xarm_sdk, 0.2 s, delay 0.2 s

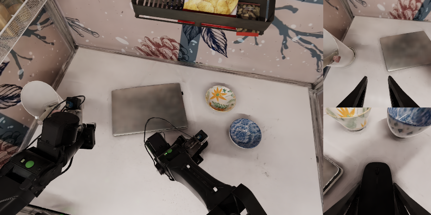R 360 -81 14, 57 -47 -67, -63 -78 1, 62. L 316 282 161, 67 12 -73, 15 -99 -3, 41. Camera 148 0 758, 42 9 -90, 21 -98 0
right.set_servo_cartesian([359.7, -81.1, 13.9, 179.0, -47.6, -38.0])
right.set_gripper_position(606)
left.set_servo_cartesian([316.1, 281.9, 161.0, -177.4, -43.2, 6.7])
left.set_gripper_position(399)

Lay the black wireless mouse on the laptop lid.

right.set_servo_cartesian([361.6, -75.7, 31.2, 179.4, -47.3, -38.3])
right.set_gripper_position(431)
left.set_servo_cartesian([316.5, 281.8, 161.4, -177.5, -43.2, 6.7])
left.set_gripper_position(395)
